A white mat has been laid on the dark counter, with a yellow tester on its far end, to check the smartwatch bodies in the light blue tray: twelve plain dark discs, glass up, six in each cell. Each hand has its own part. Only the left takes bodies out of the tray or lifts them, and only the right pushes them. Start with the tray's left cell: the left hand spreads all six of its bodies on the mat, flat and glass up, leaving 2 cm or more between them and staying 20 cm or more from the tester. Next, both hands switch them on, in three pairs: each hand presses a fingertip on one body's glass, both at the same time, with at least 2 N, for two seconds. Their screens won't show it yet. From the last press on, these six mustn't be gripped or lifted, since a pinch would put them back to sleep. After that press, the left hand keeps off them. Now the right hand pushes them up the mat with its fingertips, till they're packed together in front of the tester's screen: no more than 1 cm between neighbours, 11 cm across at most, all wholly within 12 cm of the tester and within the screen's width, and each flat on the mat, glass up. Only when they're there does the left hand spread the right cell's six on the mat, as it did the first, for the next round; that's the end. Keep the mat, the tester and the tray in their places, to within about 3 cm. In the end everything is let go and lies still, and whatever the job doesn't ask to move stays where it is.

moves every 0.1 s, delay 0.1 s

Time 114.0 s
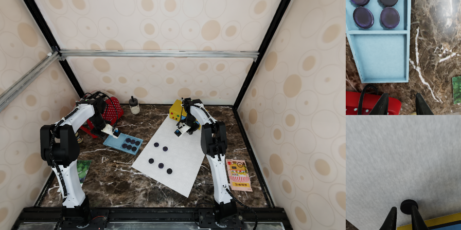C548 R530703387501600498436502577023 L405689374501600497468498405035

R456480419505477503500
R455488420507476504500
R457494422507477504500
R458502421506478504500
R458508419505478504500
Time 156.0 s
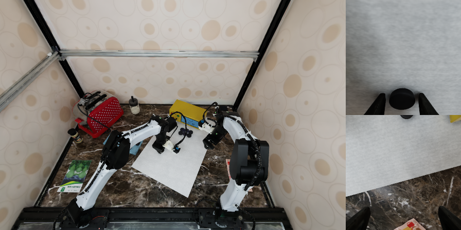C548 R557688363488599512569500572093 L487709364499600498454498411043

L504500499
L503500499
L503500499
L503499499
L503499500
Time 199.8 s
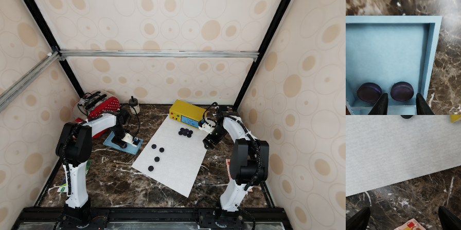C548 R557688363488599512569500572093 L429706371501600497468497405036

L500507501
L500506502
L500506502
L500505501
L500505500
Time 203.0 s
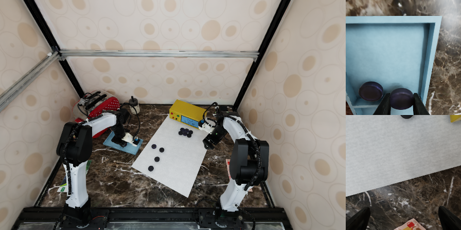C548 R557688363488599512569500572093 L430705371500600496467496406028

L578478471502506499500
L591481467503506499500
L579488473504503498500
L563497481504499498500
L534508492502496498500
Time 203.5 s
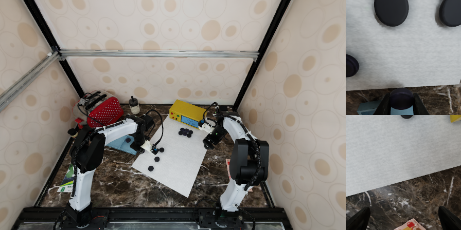C548 R557688363488599512569500572093 L461703357499600496452496413028

L515517502502494498500
L506515507502494498500
L504511506502496498500
L503506505501496498516
L502503504501497498516
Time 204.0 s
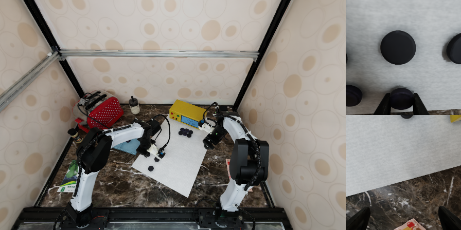C548 R557688363488599512569500572093 L466708356499600497453497412030

L501502502501497499511
L501501502
hold
hold
hold
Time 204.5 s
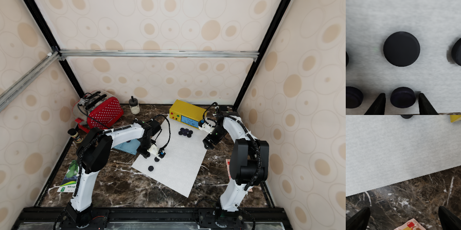C548 R557688363488599512569500572093 L467708356500600497454498411043

hold
hold
hold
L500489500
L500478500
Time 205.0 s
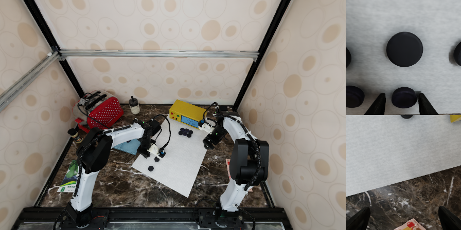C548 R557688363488599512569500572093 L467708356500600498456498410043

L498467502
L497457504
L481464513500499499493
L465473521500498499493
L445480532500496499500
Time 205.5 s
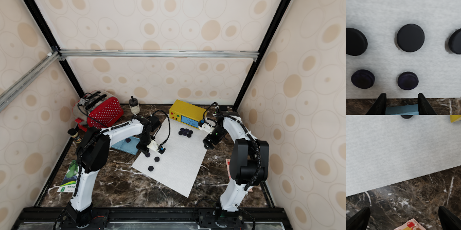C548 R557688363488599512569500572093 L464702359499600497458497409039

L435482541501497499500
L435483546502498498500
L438488545502500499500
L454501532
L468512518497504501500
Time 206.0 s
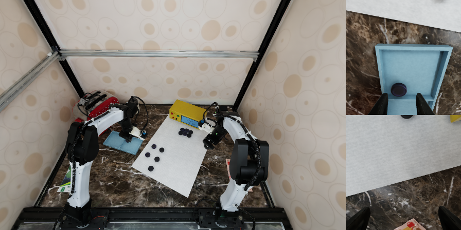C548 R557688363488599512569500572093 L437698378501600500471501404037

L486517505497506501500
L498517501498506500500
L503512501500506500500
L503511500501505500500
L503508498500504500500
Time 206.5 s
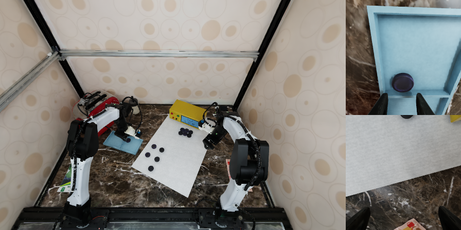C548 R557688363488599512569500572093 L431704382501600498470498405037

L502505498500504500500
L503502499500504500500
L503501499500503500500
L502501498499503500500
L502501497499503500500
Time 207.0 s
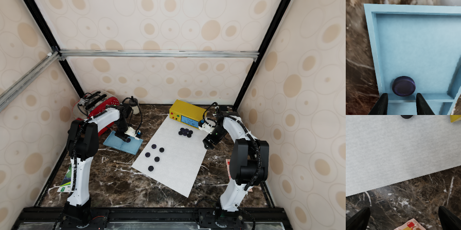C548 R557688363488599512569500572093 L431705382501600498470499405037

L502501497499503500500
L502501497
L502501498
L502501498
hold
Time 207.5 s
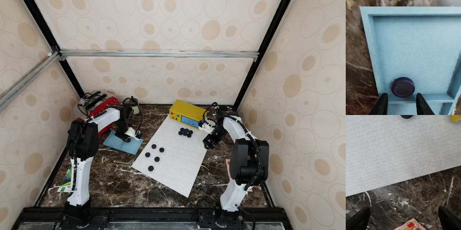C548 R557688363488599512569500572093 L431706382501600498467499405037

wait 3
L501503499
L503506498
L503508498
L503509500
L502506503
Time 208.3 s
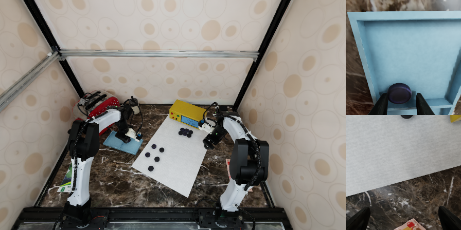C548 R557688363488599512569500572093 L432708380500600496466496406037

L501504505
L501501505
L501500504
L501500504
L501500504
L501500503
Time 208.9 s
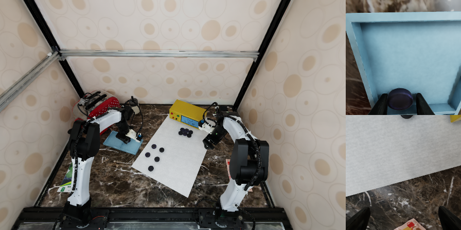C548 R557688363488599512569500572093 L432709380500600497466497406037

hold
hold
hold
hold
hold
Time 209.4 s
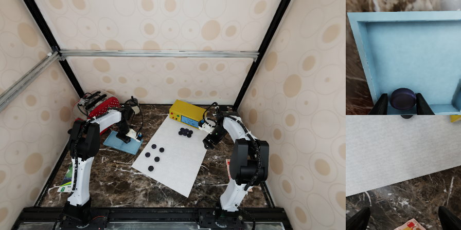C548 R557688363488599512569500572093 L432709381501600498467498406037

L500500499500500500485
L499500499500500500485
L499500499499500500491
L499500498499500500494
L500500498499500500494
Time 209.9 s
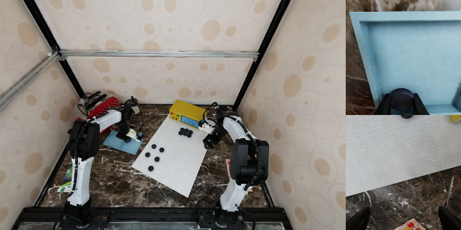C548 R557688363488599512569500572093 L432709381501600498467499406028

L499500498499500500494
L500490499499500500504
L500480500
L502469498
L505461499
L516458483502502499500
L528456466502504499500
L541460447503505499500
